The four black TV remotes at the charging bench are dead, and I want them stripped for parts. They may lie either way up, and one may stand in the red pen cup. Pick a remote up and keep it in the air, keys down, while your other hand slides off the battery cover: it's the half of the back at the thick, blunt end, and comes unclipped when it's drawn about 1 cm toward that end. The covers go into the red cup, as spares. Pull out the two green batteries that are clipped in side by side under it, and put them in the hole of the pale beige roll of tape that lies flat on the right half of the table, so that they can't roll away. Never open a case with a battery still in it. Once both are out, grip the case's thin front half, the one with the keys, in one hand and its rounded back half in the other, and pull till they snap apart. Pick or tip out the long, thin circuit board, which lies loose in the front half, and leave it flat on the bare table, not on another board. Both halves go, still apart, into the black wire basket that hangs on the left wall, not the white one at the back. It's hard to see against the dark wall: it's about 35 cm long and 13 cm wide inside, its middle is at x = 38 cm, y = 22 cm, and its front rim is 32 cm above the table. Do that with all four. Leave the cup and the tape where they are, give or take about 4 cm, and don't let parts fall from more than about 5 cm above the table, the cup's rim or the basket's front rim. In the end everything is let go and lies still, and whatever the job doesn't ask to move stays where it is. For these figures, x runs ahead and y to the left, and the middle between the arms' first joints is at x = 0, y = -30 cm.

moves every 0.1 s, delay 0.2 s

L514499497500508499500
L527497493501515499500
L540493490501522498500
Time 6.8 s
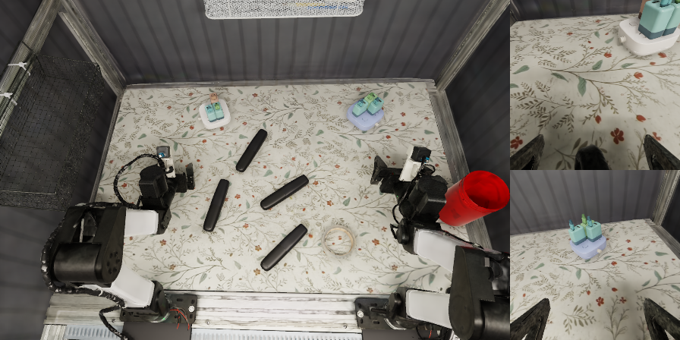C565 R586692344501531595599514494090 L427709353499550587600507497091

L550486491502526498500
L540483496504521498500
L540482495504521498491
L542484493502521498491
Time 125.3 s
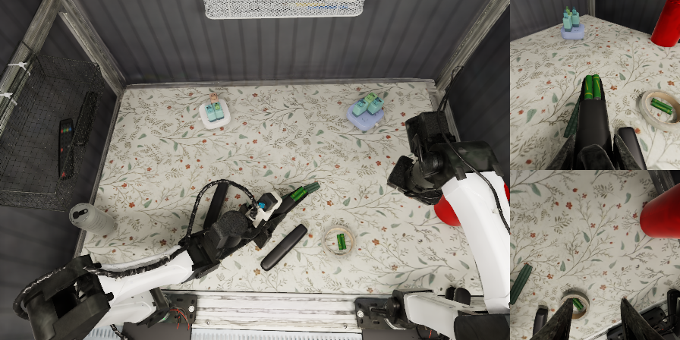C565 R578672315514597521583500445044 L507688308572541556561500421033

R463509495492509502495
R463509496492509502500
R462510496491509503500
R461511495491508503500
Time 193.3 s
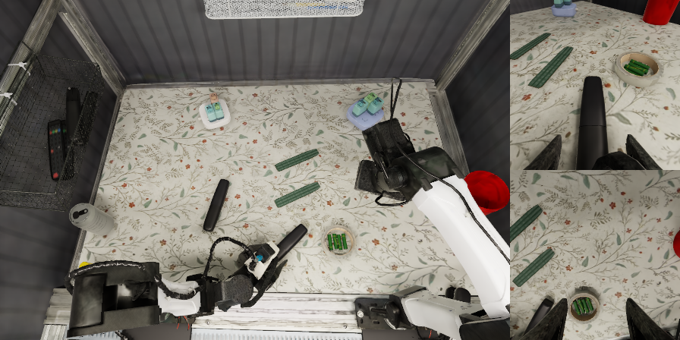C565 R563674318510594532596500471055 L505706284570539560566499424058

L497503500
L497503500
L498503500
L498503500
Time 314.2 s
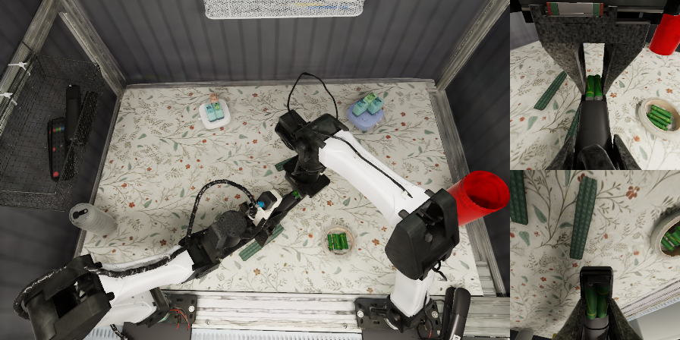C565 R518687318488599491563500422020 L508685309573537557561500421033

R498500499 L497509498498500503490
R498500499 L497509498498500503490
L497508498498500503490
L500502499
R506504503502501496490 L505487503503501495490
R507505504502501495490 L507480505505501493490
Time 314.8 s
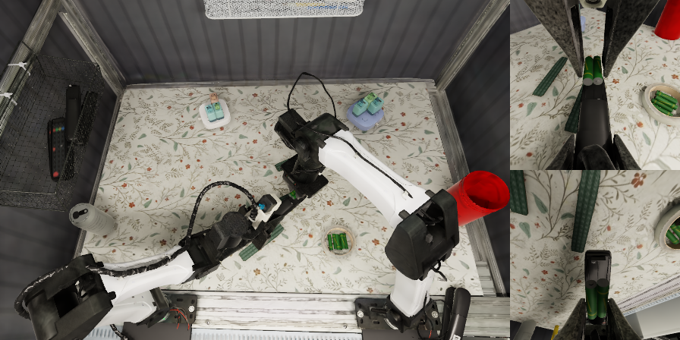C565 R516685317484598488563501422019 L505692307570546555562501421033

R507504504502501495490 L507480505505501493490
R506504503501501496490 L507481505505501493490
R505504502501501497490 L507483504504500494490
R503503501 L505486503503500495490
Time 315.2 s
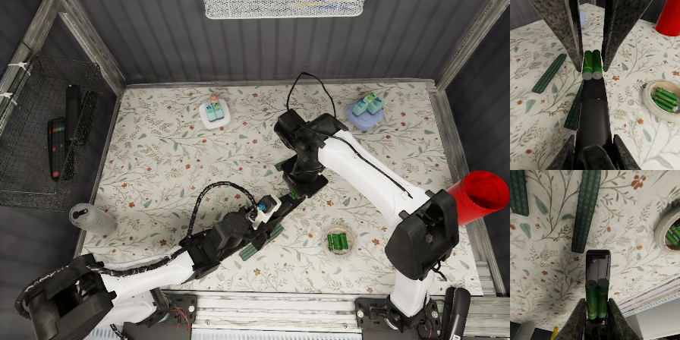C565 R517686318485598489563501423019 L505692307570546555561501421033

R502503500 L504490502502500497490
R502503500 L502493502
R501503499 L501495502
R501503499 L501496502
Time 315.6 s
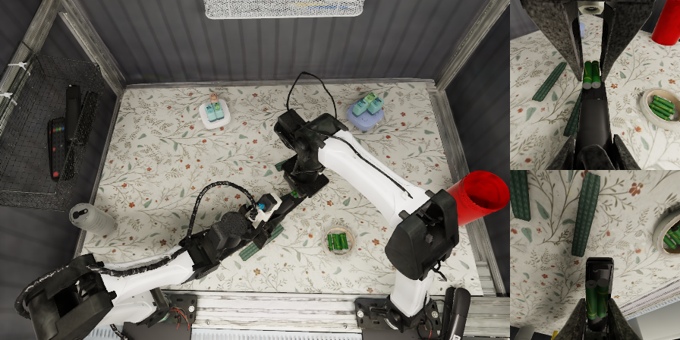C565 R517686318487599491563501423019 L507689308572541556561500421033

R501503499 L501497501
L501498500
hold
hold
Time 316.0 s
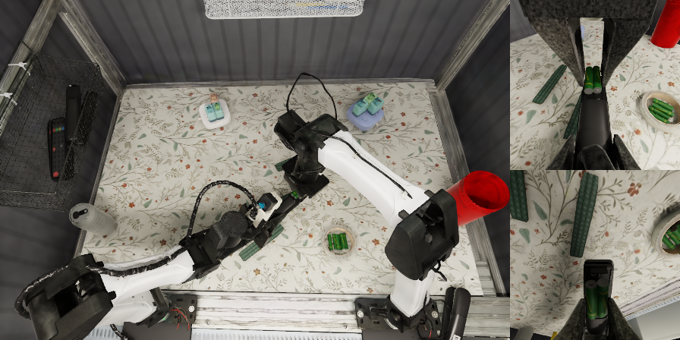C565 R518686318488599490563500422019 L507688308572540556561500421033

hold
R500494501
R501488502
R507482507
R512477512
R514482511500496500490
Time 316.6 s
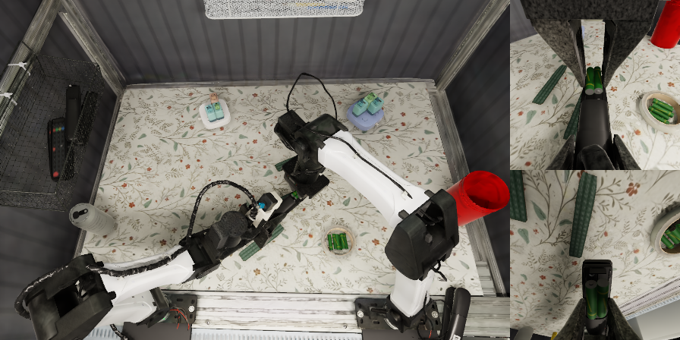C565 R518686318488599490563500422019 L507688308572540556561500421033

R512489505500492498490
R513496496500484497490
R515499492502479497490
R521504486504475497490
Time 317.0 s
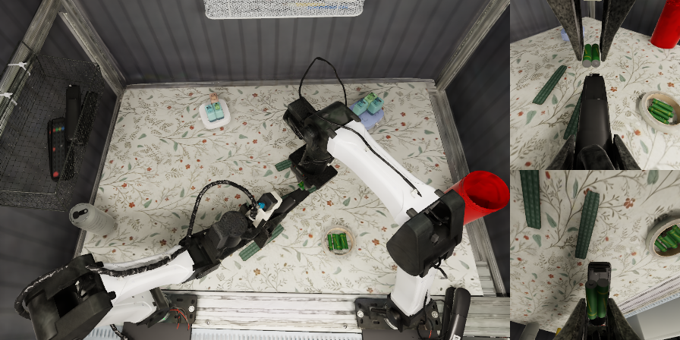C565 R522681321487599492564502423019 L507688308573540556561500421033

R525507478505474497490
R526506476508473499490
R524506477510473501490
R515504487509479502490
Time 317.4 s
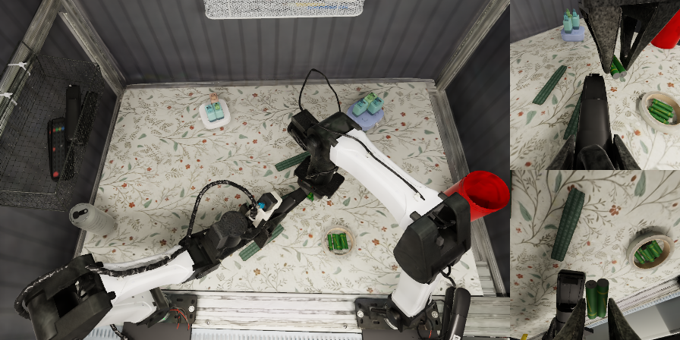C565 R529686313495599487580496440019 L507688308573540556561500421033

R513508488508480502490
R513512487508480502490
R513511485507482501490
R513511483508480501490
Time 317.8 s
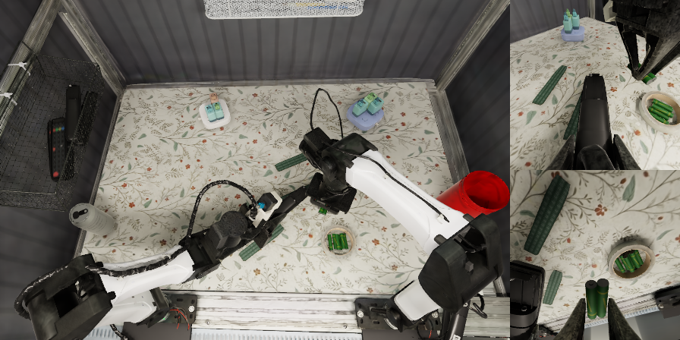C565 R535690306497599490589499454019 L507688308573540556561500421033

R511512484509478502490
R510512486508482501490
R509513487508480501490
R508515489509478501490
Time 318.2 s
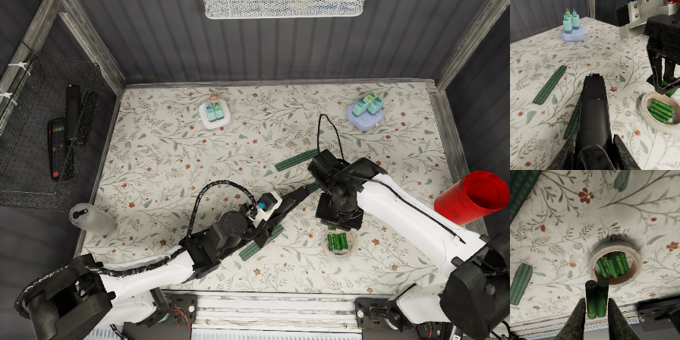C565 R541696297499600492595499469019 L507688308573540556561500421033

R506511492507482501490
R504508496507483501490
R500507501507483501490
R500508499506483501490
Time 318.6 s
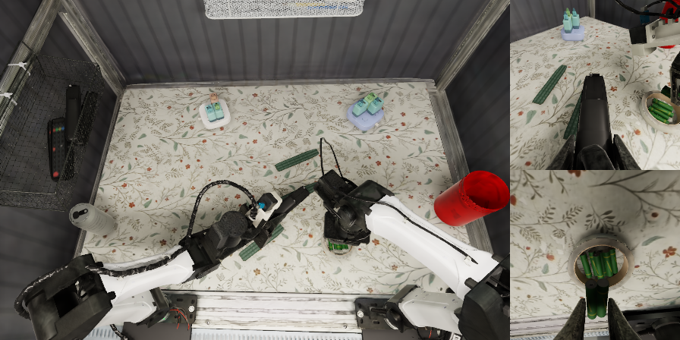C565 R545701291501600496599499485019 L507688308572540556561500421033

R500506500506485501490
R498502504506488501490
R497499505505490501490
R497504505504493501490
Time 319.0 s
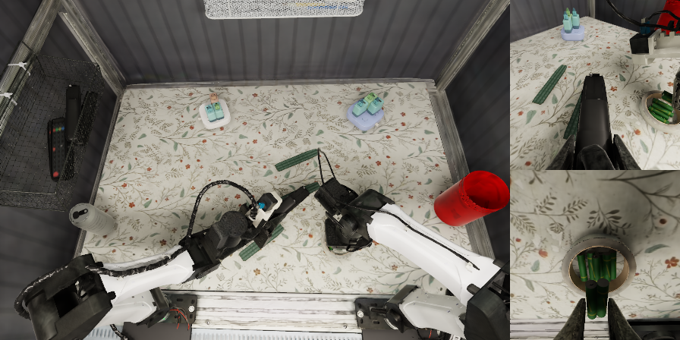C565 R546705289501600499600499498019 L507688308572540556561500421033

R497510504503495501490
R498513503503496501490
R497511504503497501490
R496510505502497501490
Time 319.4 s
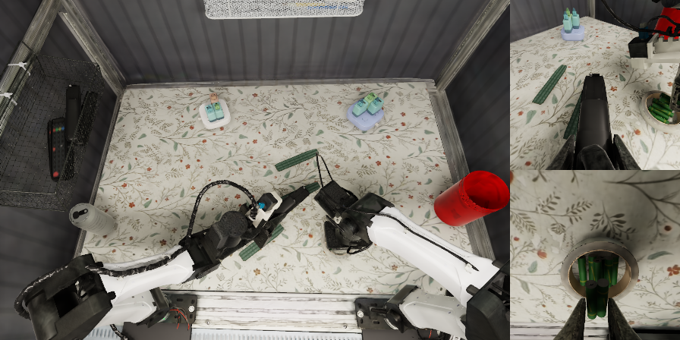C565 R546707289501600501600499502019 L507688308572540556561500421033

R496509505502497501490
R497508504502497500490
R498508504502497500490
R497508504
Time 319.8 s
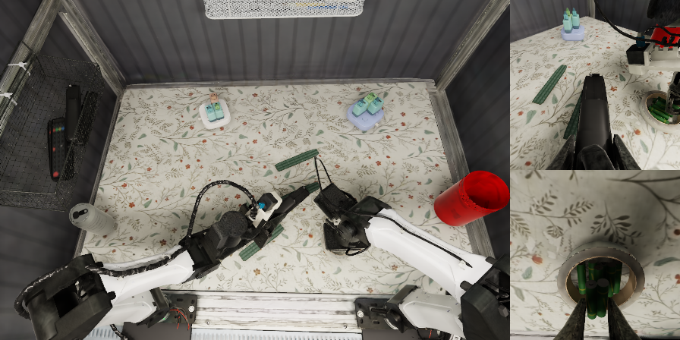C565 R546710289500600502600500503019 L507688308572540556561500421033

R497506503
R498504503
R498501503
R498501503
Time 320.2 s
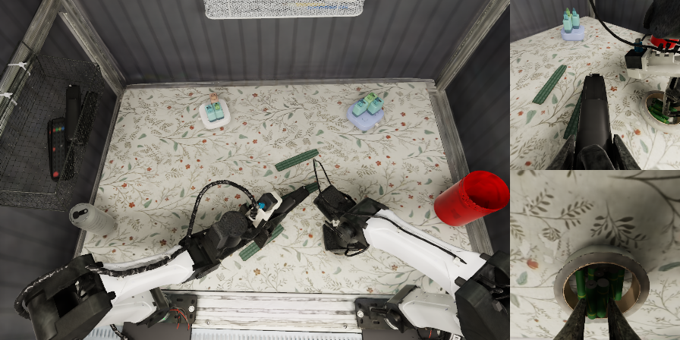C565 R546712290500600502600500503019 L507688308572540556561500421033

R499500502
R499500502
hold
hold
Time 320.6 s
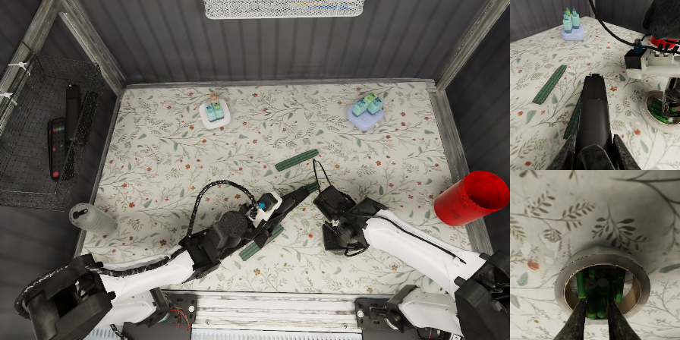C565 R546712290500600502600500504019 L507688308572540556561500421033

hold
hold
hold
R499500500500501500514 L496490497502506497490
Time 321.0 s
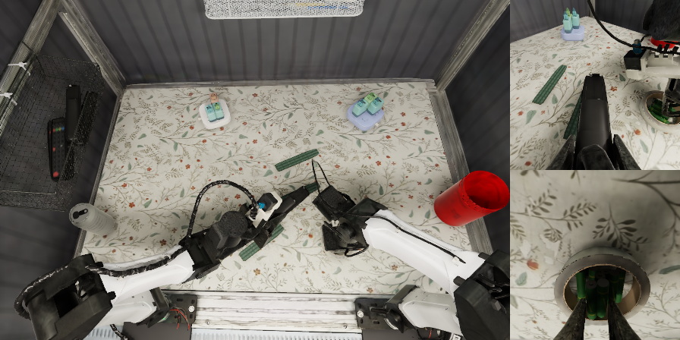C565 R546713290501600503600499505019 L507688308572540556561500421033

R499500500500501500511 L493480494504512494490
R500489500500501500509 L489473491505517492490
R500477501 L487476488505520492490
R499469502 L489482483505523494490
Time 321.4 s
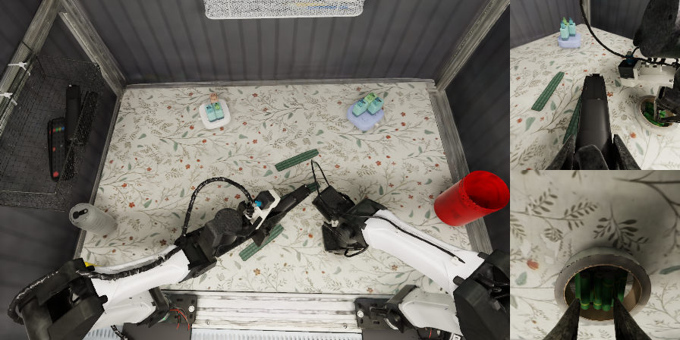C565 R546713290501600503600499506030 L506682308577535553557498418033

R499463502 L490486480504524494490
R501471500503499504500 L491485478504525494490
R502480497504496505500 L491485477504526494490
R500483497507492509500 L492483476504526494490
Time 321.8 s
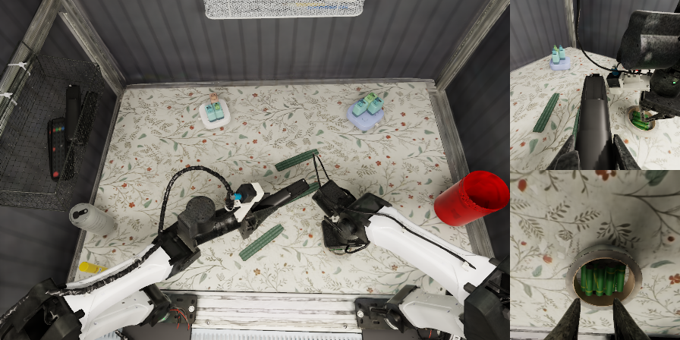C565 R545705291500600505600500506029 L501670308590521539541498409033

R498485498509488513500 L492481477505527493490
R494485499511486516500 L493479478505525492490
R490483502512484518500 L494476481506523492490
R484480505514483519500 L497477483506519493490
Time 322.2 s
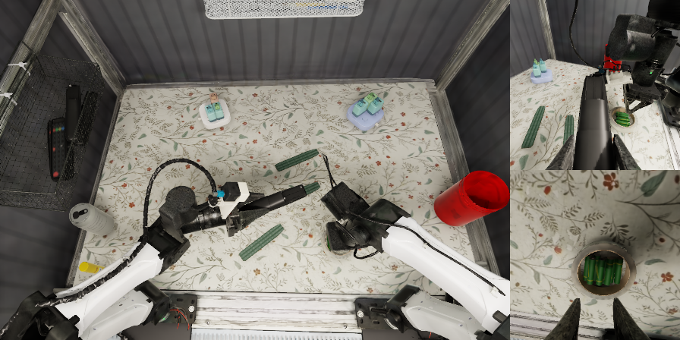C565 R546701290492599512599506514029 L497665304596514523524497403033

R481479506514482519500 L498481486505516494490
R478477507515482520505 L498489490503512496490
R477475507515482520505 L498494493501509497490
R475473507516481521507 L499499497500506498490
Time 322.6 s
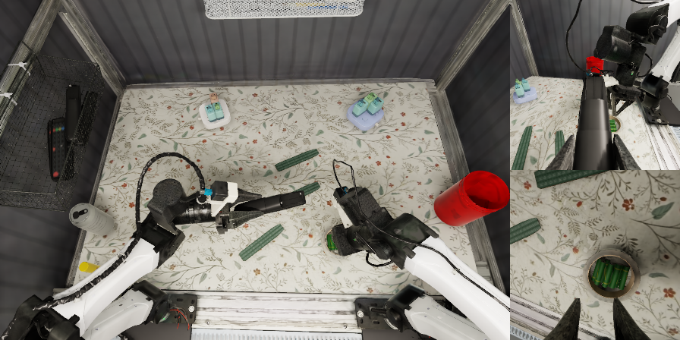C565 R544696291475594522594518530030 L496658301600506507507501400033

R473471508516481521500 L500502499499504499490
R471470508517481521506 L500504501
R470468508517481522500 L500504502
R469467508518480522505 L499505503
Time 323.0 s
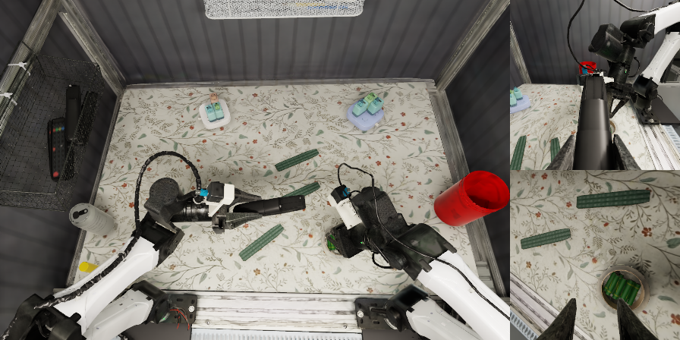C565 R539690293457585529584527547038 L495656299600503502501503400033

R469464508518480523500 L499505503
R468463508519480523505 L500505503
R468462507519480524500 L500503501
R469461506520480524506
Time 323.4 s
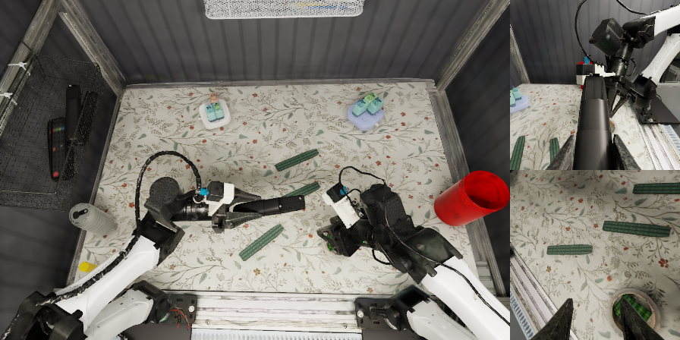C565 R533685295440573531571532563044 L495656299600503501501502400033

R469459506521480524500
R470459505521480524506
R470460505521480524500
R472462504521480524505
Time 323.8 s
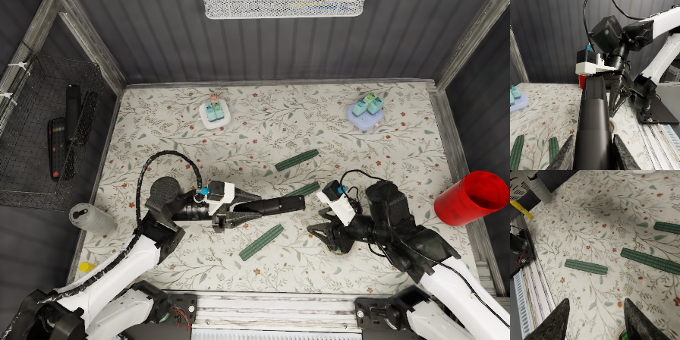C565 R526678297423557530554533577051 L495657300600503501501502400033

R474462503521479524500
R476461502522480524500
R478461501523480525500
R480463499523480525500
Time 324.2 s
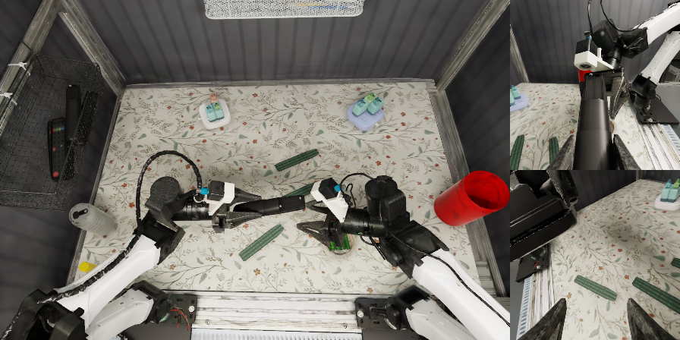C565 R518673299411539523536530589057 L495657300600503501501502400033

R482464498523480524500
R486466497522482523500
R489467495521483521500
R494470494519486518500
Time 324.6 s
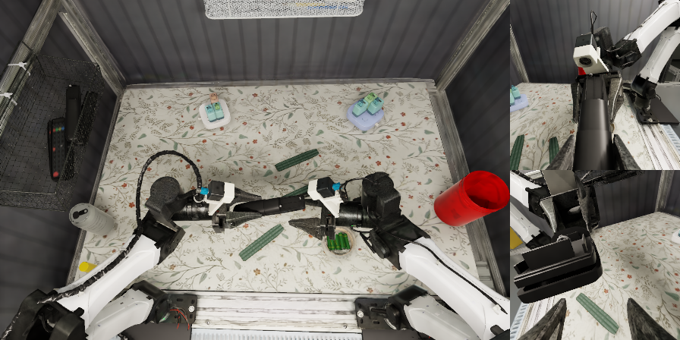C565 R511669301402517511514519597057 L495657300600503501501502400033

R497472494517488516500
R499476493514491513500
R501481494511493510500
R497482494509495507500
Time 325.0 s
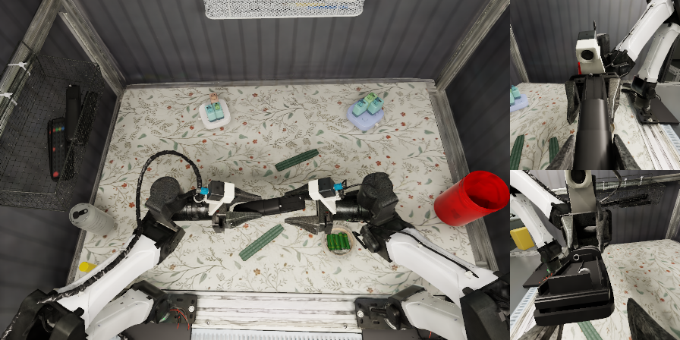C565 R509666301400505503503510599057 L495657300600503501501502400033

R493483494507496505500
R492485495505497504500
R491486497504498503500
R491485500503499503500
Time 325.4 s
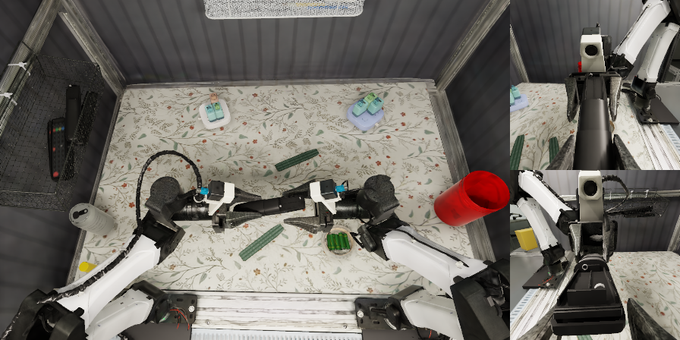C565 R508664300400500499499504600057 L495657300600503501501502400033

R491483502503500503500
R493484503503500503500
R494486504503501503500
R494487504502501502500
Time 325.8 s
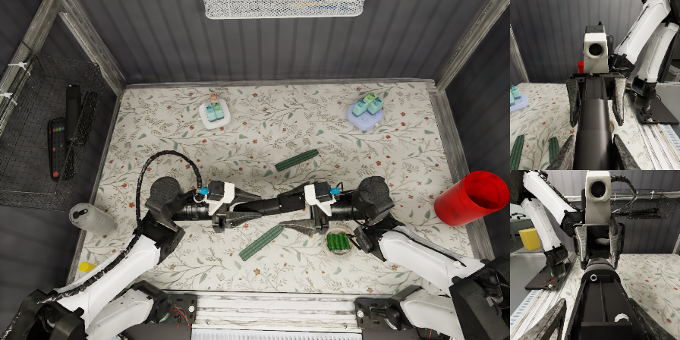C565 R505663299400499497497503600057 L495657300600503501501502400033

R494487503502500502500
R494486503502500502500
R496487503502500502500
R497489503502500502500
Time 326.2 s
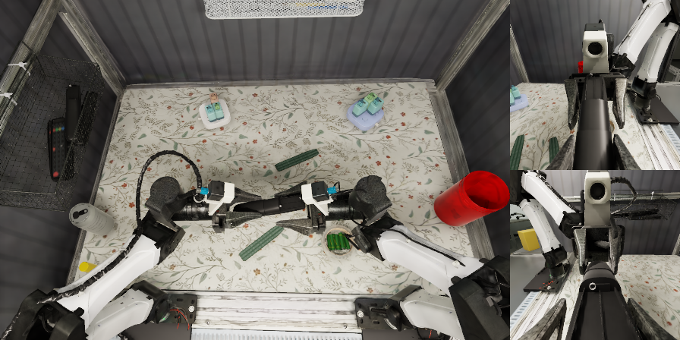C565 R504662299400499497497503600057 L495657300600503501501502400033

R498489503502500502500
R498488502503500503500
R499488502503500503500
R499488502503500503500
R499488502503500503500
R499490501503500502500
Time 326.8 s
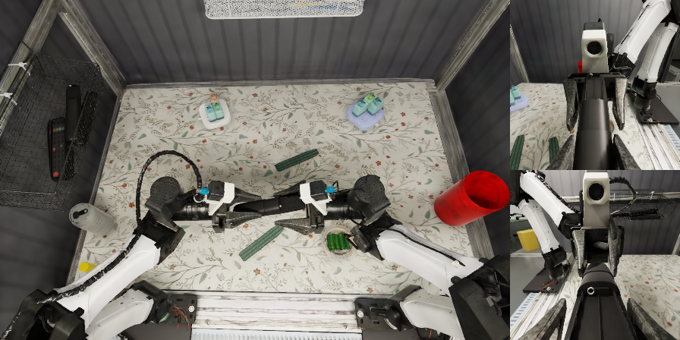C565 R503662299400500498497503600057 L495657300600503501501502400033

R500494501
R500498500
hold
hold
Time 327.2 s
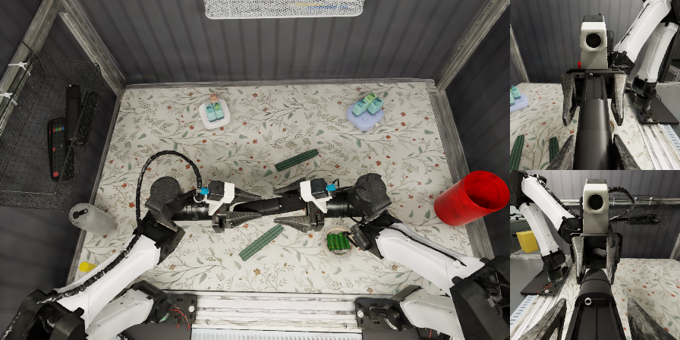C565 R503660300400498498497501600057 L495657300600503501501502400033

hold
hold
R500500499500500500460
R500500499500500500460
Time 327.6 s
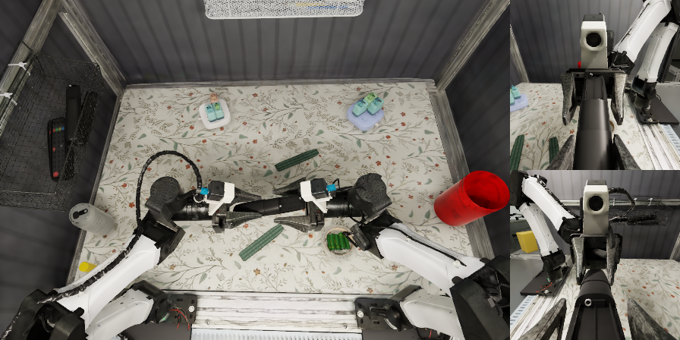C565 R503659300400498498497501600057 L495657300600503501501502400033

R501500499500500500462
R501500500500500500465
R501500500500500500465
R501500500500500500465
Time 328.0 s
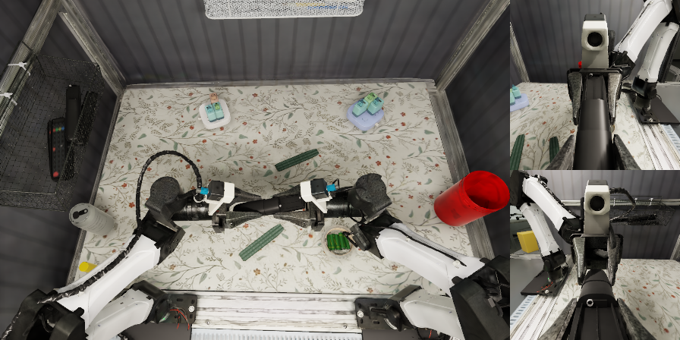C565 R502659300400498497497501600035 L495657300600503501501502400033

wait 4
R500502500 L500498499
R501503499 L500496499
R501505499 L499495499
R501507500 L499493499
R501509499 L499492500
R502512500 L499490500
R502511500 L499490500
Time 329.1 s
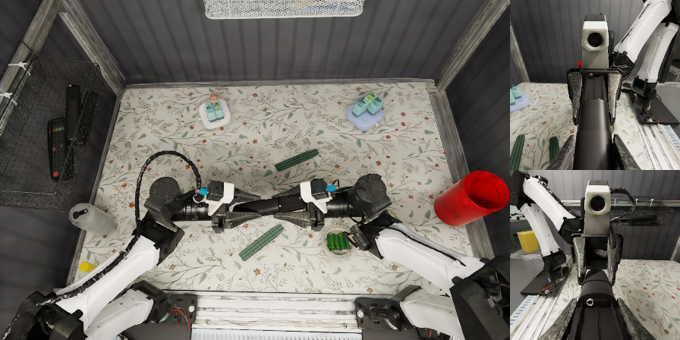C565 R502659299400497497497500600035 L495657299600503501501501400033

R502511501 L499490501
R502510501 L499490501
R502511501 L500490502
R502511501 L500490502
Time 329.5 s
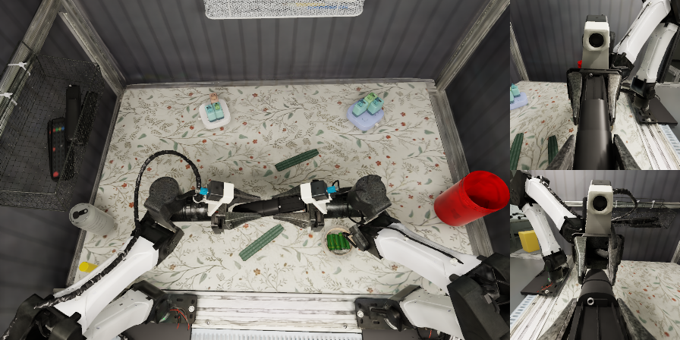C565 R502659299400497496496499600035 L495657299600504501501500400033

R502511501 L500490502
R502511502497501498490 L499491502
R502510502497501498490 L499491502
R501509502497501498490 L499491502503499499490
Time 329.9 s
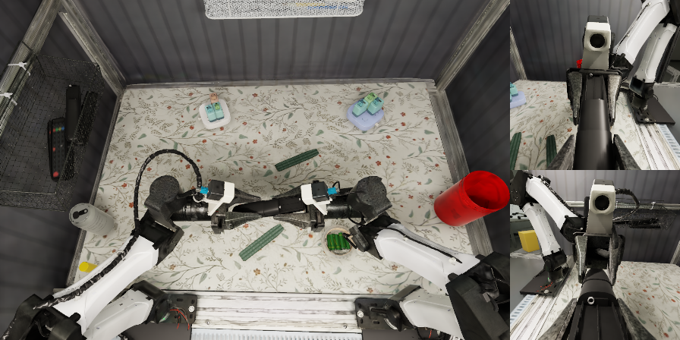C565 R502660299400496496496497600035 L495656299600505500500499400033

L501498500
R498497499 L501504500
R499496499 L501506500
R499496500 L501506500
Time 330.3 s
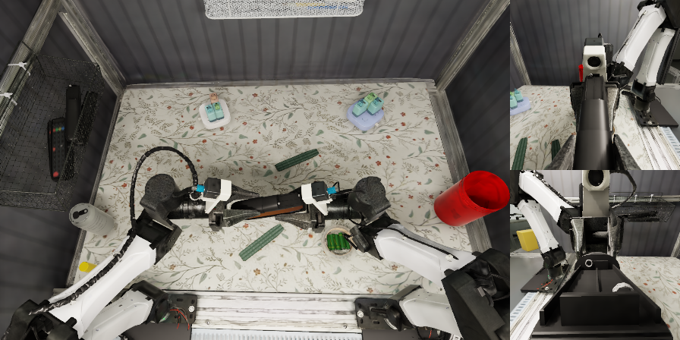C565 R503663299400498497497501600035 L494653300600503501501502400033

R499496500 L501506500
R499496500 L501506500
R499496500 L501505500
R500496500 L501504500
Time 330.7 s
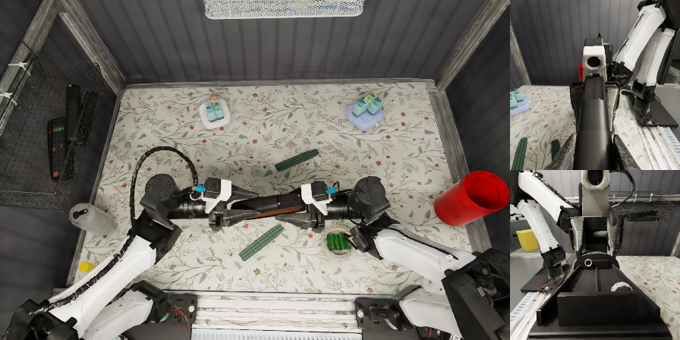C565 R503663300400498498498502600035 L494653300600503501501502400033

R500496500 L500504500
R499496500 L500504500
R504496500 L492505500
R508495500 L485505499
R517495501 L473503497
R524495500 L464499494
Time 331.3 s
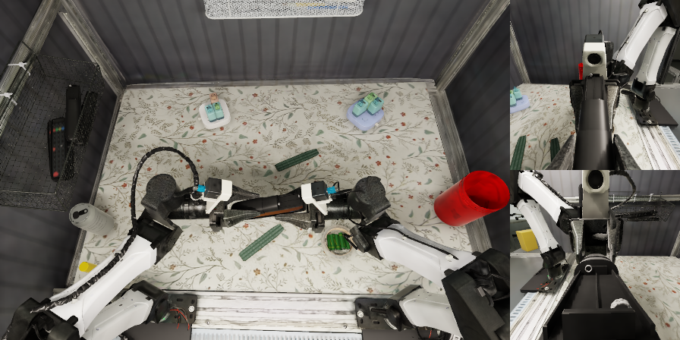C565 R503663300400498498498502600035 L494654300600504502502501400033

R521500499495499498490 L464496491500500501490
R515505496490498497490 L469497488499498503490
R504514499483498495490 L467498490497494505490
R499520505478498495490 L462498494495490506490
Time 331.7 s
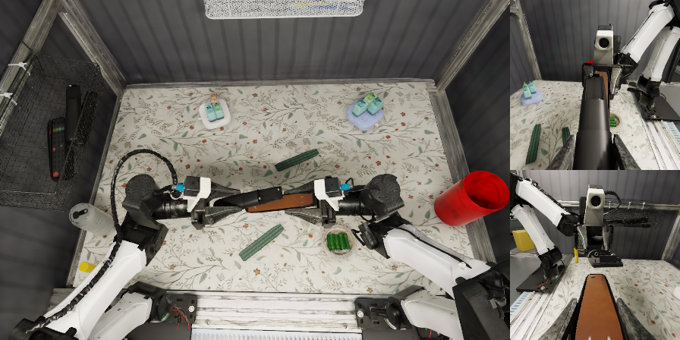C565 R509659302400496500500498600035 L483654302600503508508502400033

R496521509478500495490 L464498498494489505490
R489523515477500495490 L465494500493489505490
R483522520478501495490 L465494501493489504490
R480522522480502496490 L465492503493489504490
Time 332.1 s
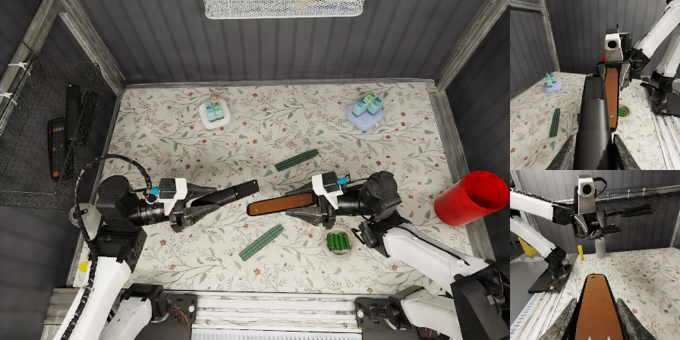C565 R509663302400500500499514599035 L471652304597509523522503403033

R476526523480502496490 L465490503494490503490
R475527523481502496490 L467489503494491503490
R472526525483503497490 L466488505494490502490
R472525525484503498490 L468487506494490501490
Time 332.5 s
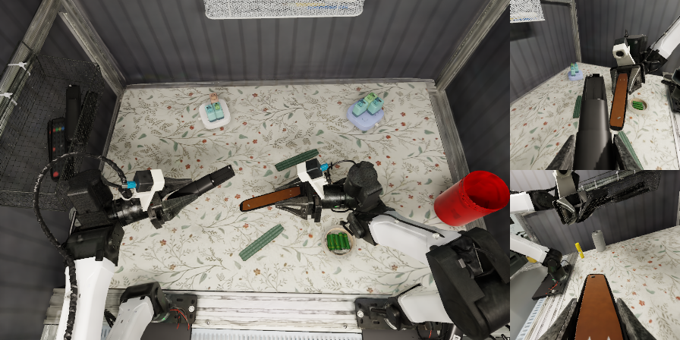C565 R503671309400504500502533594035 L458649309590516540540504408033

R473525523485503498490 L469485506494490501490
R474525523485502498490 L469482509495489502490
R482516516490502500490 L479486505497492501490
R482518515490502500490 L479488507496491501490
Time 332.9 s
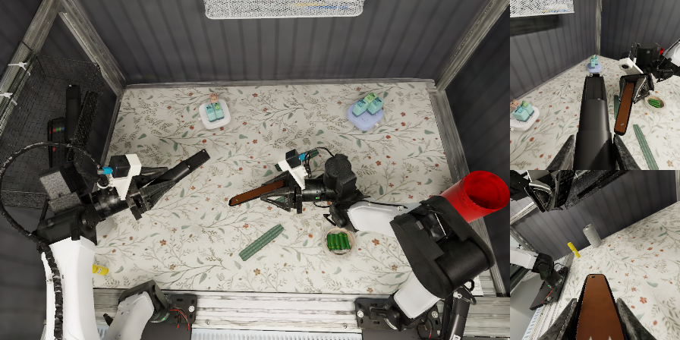C565 R494680316400509502506549587035 L446645315583522551552501415033

R481522514489501499490 L476487510496489501490
R477527517486501499490 L467481517496486503490
R483522513489501499490 L475484513497489502490
R488521509489501499490 L475485514496489501490
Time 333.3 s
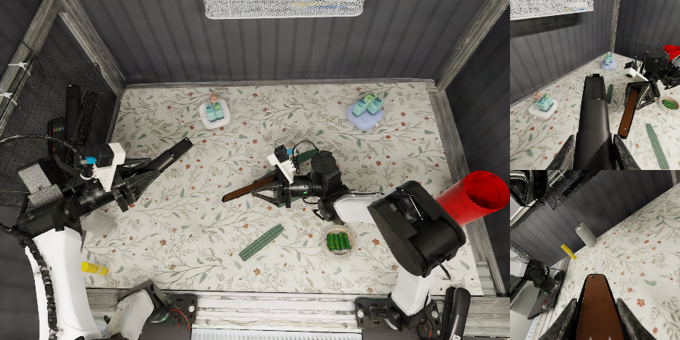C565 R488687322401511502508559581035 L437642320576525560561502421033

R490518507490501500490 L473485516495488500490
R489520508490501500490 L466480521495485501490
R491518505492500500490 L474483516497488501490
R494515502493500500490 L473483516497487502490
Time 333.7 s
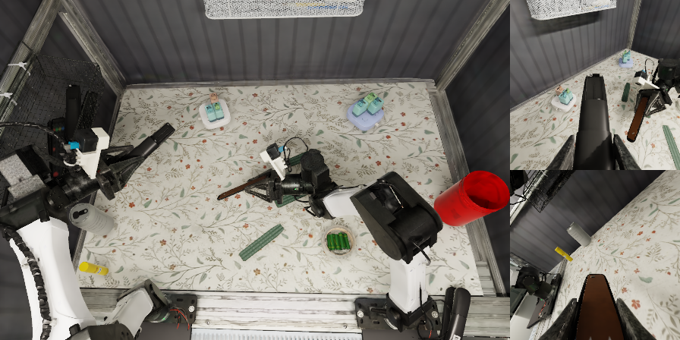C565 R483694326401513503512569572035 L427637327566530569572503430033

R496511501494500500490 L471482518497485502490
R496512502494500500490 L464477523498483503490
R497510501496500500490 L472482517499487502490
R498509500497499501490 L471482518499486502490
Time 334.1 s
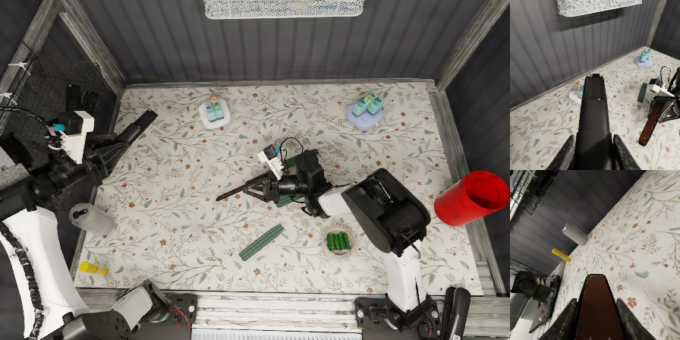C565 R482698327401515503513573567035 L421634332557534575579504438033

R498508499497499501490 L468481520499484503490
R498507499497499501490 L465477523499482504490
R499508498492500501490 L461475524499480505490
R499507498487500501490 L460476525499479505490
